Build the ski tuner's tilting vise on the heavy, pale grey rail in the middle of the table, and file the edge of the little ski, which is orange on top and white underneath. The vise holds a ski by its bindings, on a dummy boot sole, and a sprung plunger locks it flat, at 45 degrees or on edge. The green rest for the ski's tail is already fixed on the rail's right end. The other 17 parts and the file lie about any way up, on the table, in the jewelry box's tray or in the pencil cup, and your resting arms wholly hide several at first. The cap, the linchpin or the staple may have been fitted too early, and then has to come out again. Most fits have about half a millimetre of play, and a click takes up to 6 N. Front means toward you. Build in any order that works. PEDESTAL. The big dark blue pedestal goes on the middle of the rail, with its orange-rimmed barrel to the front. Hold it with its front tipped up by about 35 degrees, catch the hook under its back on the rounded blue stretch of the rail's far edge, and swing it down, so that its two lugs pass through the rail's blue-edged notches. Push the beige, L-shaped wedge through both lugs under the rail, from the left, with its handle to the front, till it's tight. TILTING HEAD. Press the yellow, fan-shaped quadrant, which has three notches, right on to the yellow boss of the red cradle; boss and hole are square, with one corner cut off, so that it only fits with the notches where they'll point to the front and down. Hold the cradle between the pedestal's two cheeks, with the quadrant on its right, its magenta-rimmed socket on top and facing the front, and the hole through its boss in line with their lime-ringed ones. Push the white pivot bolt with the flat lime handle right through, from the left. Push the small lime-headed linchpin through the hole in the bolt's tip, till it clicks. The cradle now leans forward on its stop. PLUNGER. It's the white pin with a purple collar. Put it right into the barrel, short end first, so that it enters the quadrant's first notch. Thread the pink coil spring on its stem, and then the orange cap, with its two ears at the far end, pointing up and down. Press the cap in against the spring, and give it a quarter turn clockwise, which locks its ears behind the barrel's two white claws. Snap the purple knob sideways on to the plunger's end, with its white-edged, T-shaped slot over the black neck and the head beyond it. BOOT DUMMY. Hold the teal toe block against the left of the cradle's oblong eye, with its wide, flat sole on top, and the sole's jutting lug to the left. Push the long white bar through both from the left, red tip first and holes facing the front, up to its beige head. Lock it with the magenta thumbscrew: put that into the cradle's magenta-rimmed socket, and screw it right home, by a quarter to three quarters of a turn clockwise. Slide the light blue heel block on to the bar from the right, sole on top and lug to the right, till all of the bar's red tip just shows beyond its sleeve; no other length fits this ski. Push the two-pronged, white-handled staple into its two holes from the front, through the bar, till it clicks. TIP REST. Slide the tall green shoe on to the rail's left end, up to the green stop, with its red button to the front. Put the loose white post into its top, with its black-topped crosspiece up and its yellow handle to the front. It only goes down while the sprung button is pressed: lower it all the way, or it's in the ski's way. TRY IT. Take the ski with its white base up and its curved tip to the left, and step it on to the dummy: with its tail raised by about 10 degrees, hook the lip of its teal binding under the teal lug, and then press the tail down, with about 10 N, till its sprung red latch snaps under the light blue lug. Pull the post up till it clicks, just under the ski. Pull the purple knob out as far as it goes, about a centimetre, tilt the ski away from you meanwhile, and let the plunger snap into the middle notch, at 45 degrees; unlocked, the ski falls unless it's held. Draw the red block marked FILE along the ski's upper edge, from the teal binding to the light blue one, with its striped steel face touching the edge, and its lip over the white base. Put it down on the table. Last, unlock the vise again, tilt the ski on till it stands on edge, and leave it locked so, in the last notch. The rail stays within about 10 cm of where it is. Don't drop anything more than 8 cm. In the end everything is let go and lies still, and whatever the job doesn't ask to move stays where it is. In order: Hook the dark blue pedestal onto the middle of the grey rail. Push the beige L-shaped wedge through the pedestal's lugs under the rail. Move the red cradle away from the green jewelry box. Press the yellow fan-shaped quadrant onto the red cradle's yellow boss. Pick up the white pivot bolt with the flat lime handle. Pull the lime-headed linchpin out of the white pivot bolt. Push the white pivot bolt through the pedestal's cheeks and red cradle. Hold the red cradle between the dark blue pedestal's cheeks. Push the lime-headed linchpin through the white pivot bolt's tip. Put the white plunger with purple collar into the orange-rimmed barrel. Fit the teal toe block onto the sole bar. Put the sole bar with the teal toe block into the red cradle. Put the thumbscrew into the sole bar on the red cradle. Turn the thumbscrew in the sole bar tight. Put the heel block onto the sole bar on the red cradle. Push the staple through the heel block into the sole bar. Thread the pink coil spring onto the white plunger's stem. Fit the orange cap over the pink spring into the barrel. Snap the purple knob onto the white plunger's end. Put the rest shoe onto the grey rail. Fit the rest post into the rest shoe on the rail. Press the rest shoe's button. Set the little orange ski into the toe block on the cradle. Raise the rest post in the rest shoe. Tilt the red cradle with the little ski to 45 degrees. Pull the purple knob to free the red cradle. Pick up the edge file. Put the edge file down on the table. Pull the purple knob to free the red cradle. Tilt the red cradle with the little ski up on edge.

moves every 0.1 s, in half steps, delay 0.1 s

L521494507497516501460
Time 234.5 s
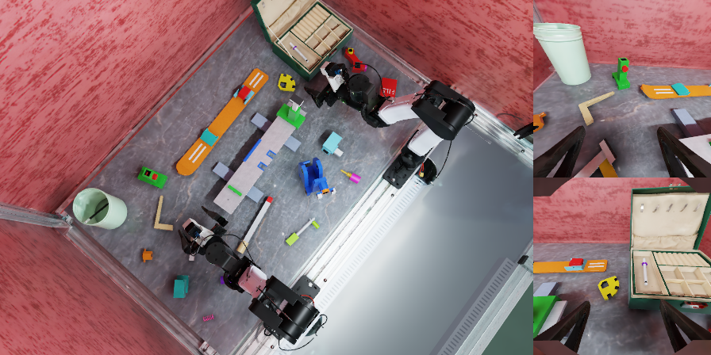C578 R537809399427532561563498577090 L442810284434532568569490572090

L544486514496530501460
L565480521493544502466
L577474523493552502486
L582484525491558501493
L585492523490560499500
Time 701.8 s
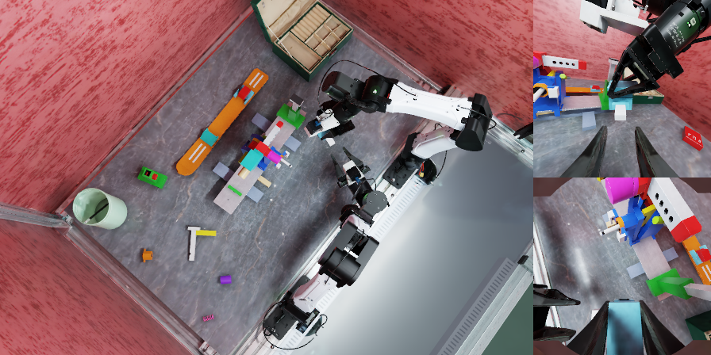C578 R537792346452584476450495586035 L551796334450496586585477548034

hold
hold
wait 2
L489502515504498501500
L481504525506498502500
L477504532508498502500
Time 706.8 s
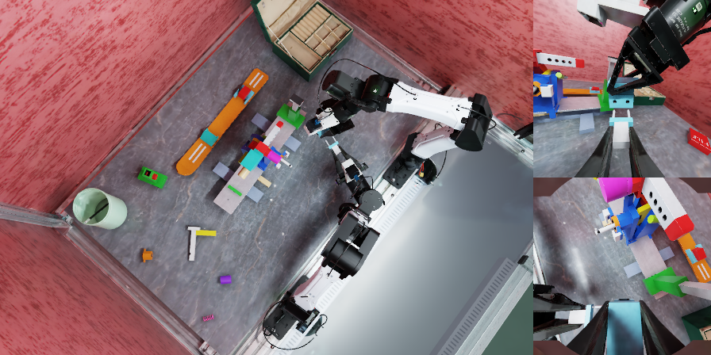C578 R536792348451585480451492587036 L550799336449493586585478548017

R494494504 L502490488
R497496501 L502490488
L503490490
L502488494
L501490496
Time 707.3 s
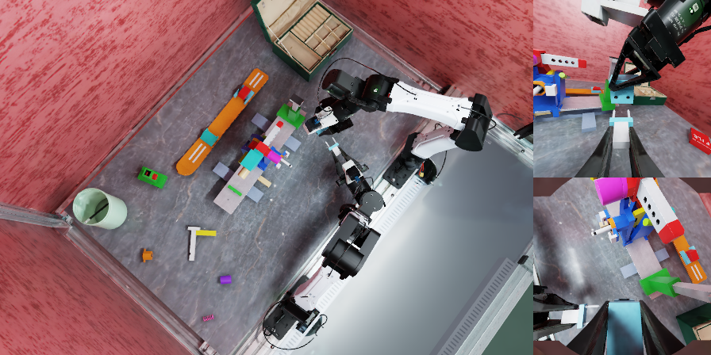C578 R535791349449584481451490586036 L550799335448492585584478549017

L499490497
L500492500
L500492500
L500492500
L500492500
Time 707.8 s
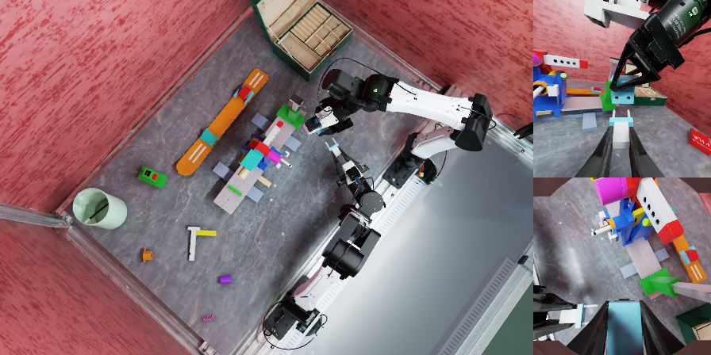C578 R535791349449584481451490587036 L550798335448492585584478549017

L500496500
hold
hold
hold
R497486482490498486490
R493470464479494474490
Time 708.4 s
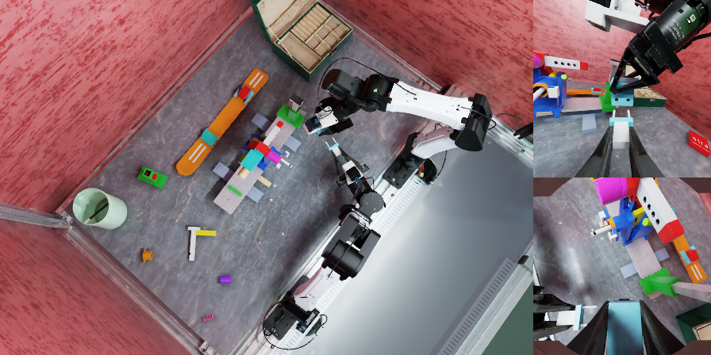C578 R535791349451585480451491587036 L550797335448492585584477549017

R483446457481488475490
R485438449484480478490
R493436445487476481490
R487438456497470491490
R482442465506464500490
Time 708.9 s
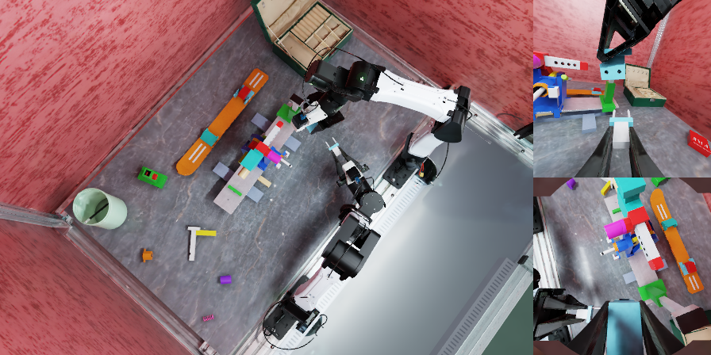C578 R526776345458587473443498582036 L550797335448492585584477549017

R492466472506470500490
R483474488504468506490
R470480503505464510490
R453496523492462512490
R448514536479462514490
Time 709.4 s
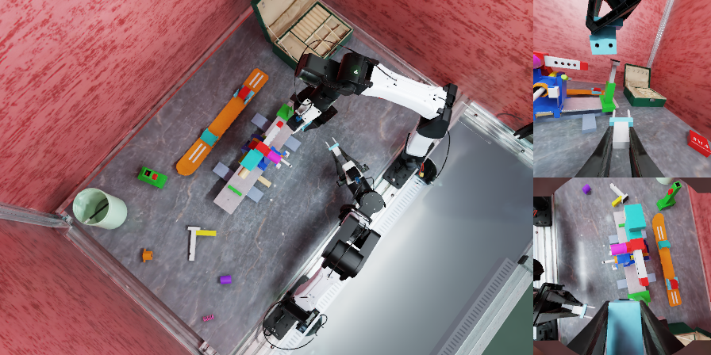C578 R518767346457585470428488568036 L550797335448492585584477549017

R471524524477472507490
R482530515471476505490
R487524506466480508490
R487514502468484509490
R490516505471490505490
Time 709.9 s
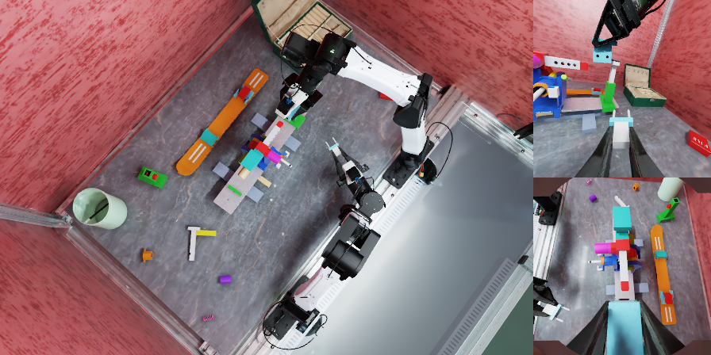C578 R511774355457578454422494562036 L550797335448492585584477549017

R496518494478492503490
R499518485482494505490
R502514482485494501490 L473490493493490502490
R503512484487496500490 L444482486487478506490
R502500486491498501490 L445478487490478505490
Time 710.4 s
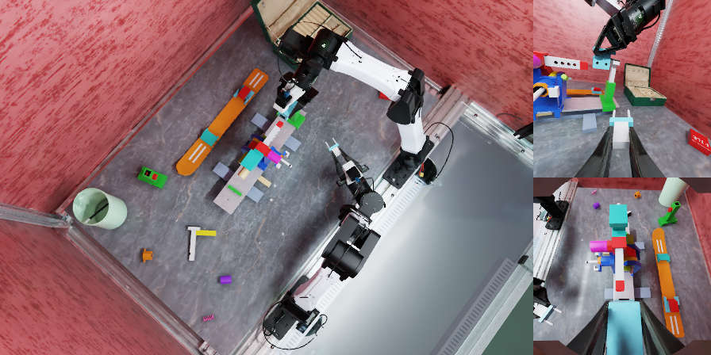C578 R510777356457574448420497560036 L549797334447493585584480551017

R504500487491498501490 L432470482489470507490
R506502487492498499490 L425474478484464510490
R506502487490498499490 L440484478484470512490
R506500489492498499490 L438480478484470512490
R505498491 L440482477484470512490
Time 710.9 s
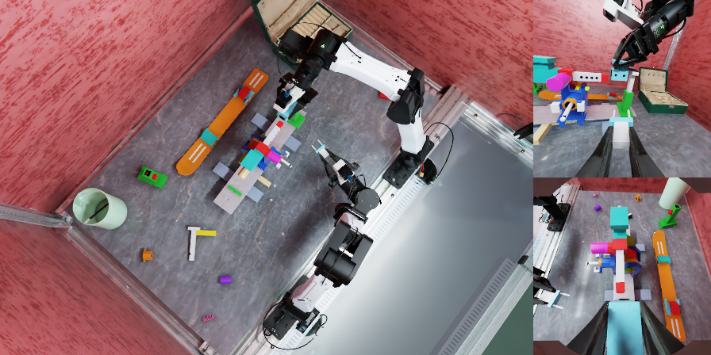C578 R510777355457572446420497560036 L538792331435495576576484564017

R506498494 L438482476482470511490
R506498496 L452484480487476508490
R505496497 L459488483487478506490
R504496499 L463492484487480506490
R503496499 L463492484487480506490
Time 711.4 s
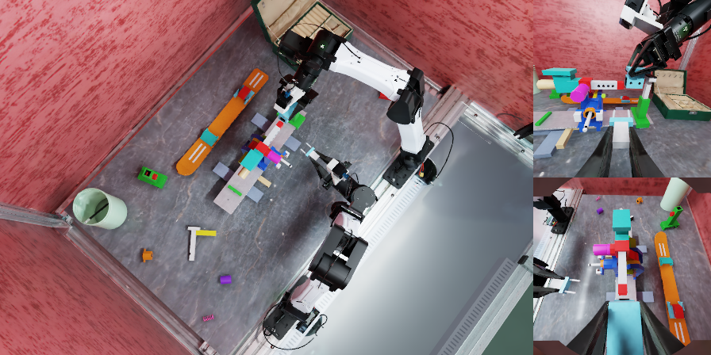C578 R511778355458571444420499559036 L531789329427497568568491573017

R502496501 L465488485489482507490
R500496500 L467488485490484505490
L469490486492486506490
L469488486492484504490
L471488486492484504490
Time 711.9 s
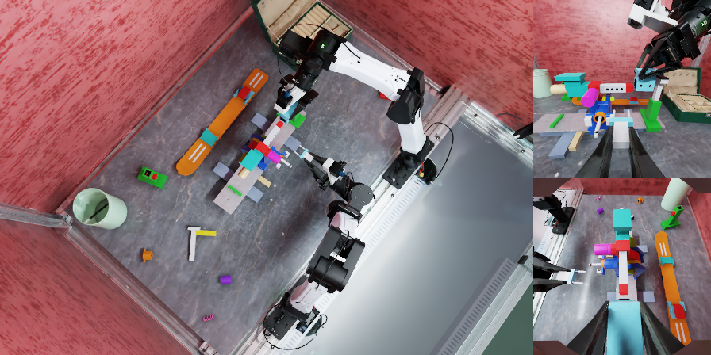C578 R511778354458571444420500560036 L527788327423497563564496577017

L478488489495488503490
L482490490495490503490
L486494491495492503490
L487494494495492503490
L487494494497492501490
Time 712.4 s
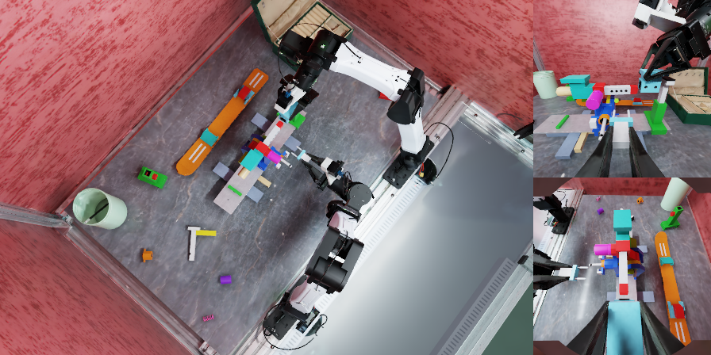C578 R511777354458571444420499560036 L525788327421497562562498579017

L487494494497492501490
L489494494497494501490
L495494496
L499496497
hold
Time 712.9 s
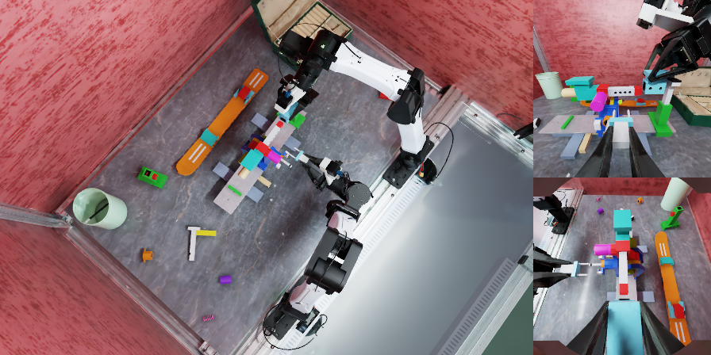C578 R511777354458571444420499560036 L524787326419498559559499581017

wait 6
R499504496503500497490
R497508491506500496490
R498506493506500496490
R497512495
R497514495
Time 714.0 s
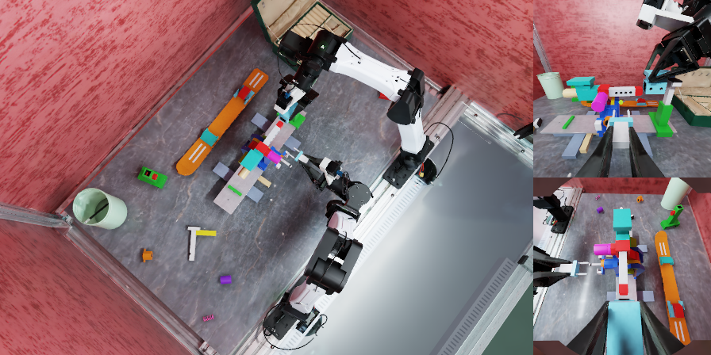C578 R511778354458572445420499559036 L524787326419498559559499581017

R497518497
R499524496
R499524496
R499522496
R499518497
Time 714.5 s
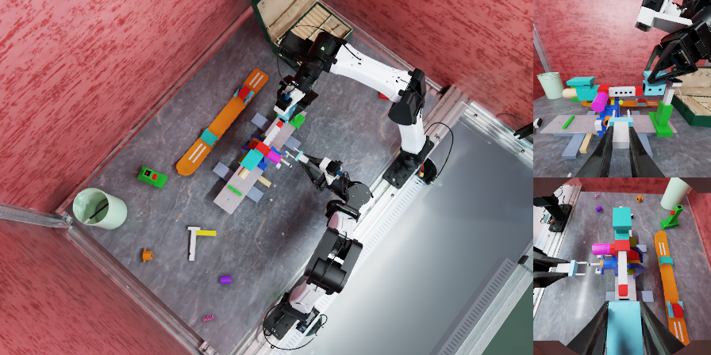C578 R510778354457572446420497560036 L524787326419498559559499581017

R501518496
R501518496
R503518497500500494490
R501514496
R501510498
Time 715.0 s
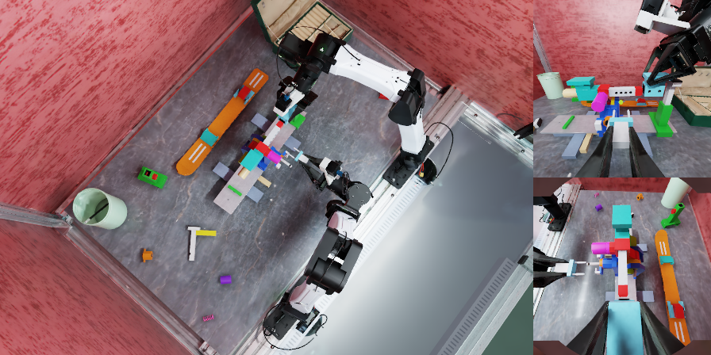C578 R510779354458573446420498560036 L524787326419498559559499581017

R500508500
R500506500
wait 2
R498504499
R499504497497500501490
R495504496
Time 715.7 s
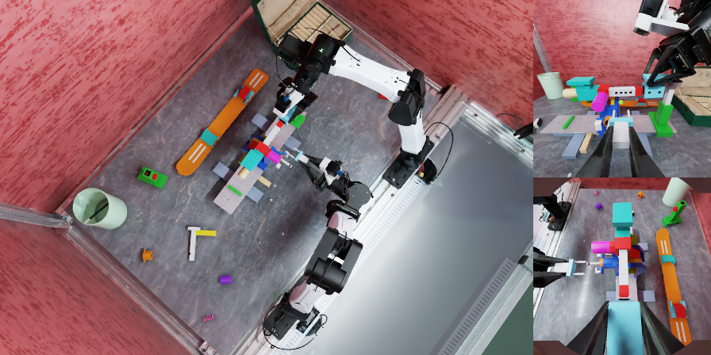C578 R510780354459574446420499560036 L524787326419498559559499581017

R496502494
R492496491
R493496489
R491496489
R491496489
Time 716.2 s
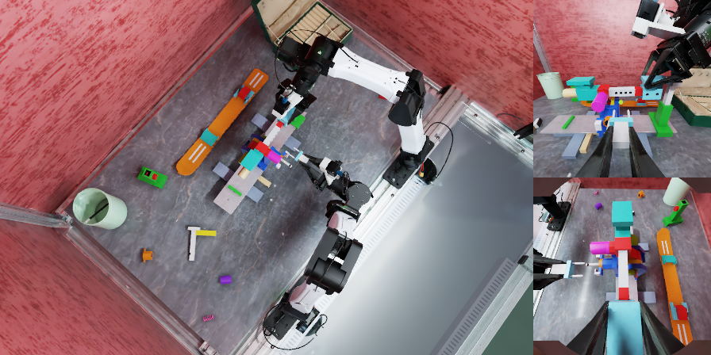C578 R510781353459573446420499560036 L524787326419498559559499581017

R492496491
R496496494
R499496497
R498496499
R499496497
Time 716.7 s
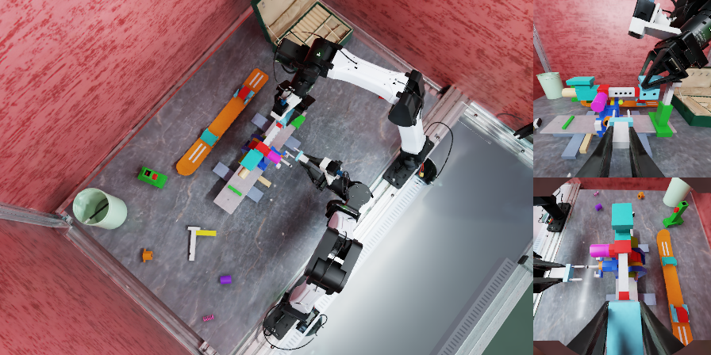C578 R509781352459573446420499560036 L524787326419498559559499581017

R498496499
R499496497
R499496497
R498496499
R499496497
R501496498
R501496498
R501496498
R501496498
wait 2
R496498494
R492500491497500501490
R491502489
R489502488
R489502488
R491502489
R489502488
